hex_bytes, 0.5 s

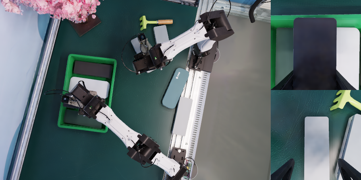R 49 1115 306, -21 87 45, 90 -1 44, 86. L -247 1100 58, -42 91 5, 13 0 99, 68. Camera 1191, 0 99 11, 100 0 0

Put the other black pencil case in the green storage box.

8008008008008008000E26EA8049F08037F3808628
